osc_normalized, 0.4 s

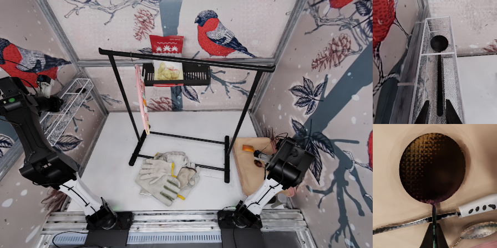R 243 -537 18, -3 -3 -100, 75 -66 -1, 5. L 427 540 393, 80 11 -59, 1 -99 -17, 20. Camera -128 -58 873, 65 0 -76, -1 -100 -1

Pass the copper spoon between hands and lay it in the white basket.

[0.000, 0.000, 0.000, 0.000, 0.000, 0.000, 1.00, 0.002, 0.002, -0.001, -0.002, -0.001, -0.005, 0.56]
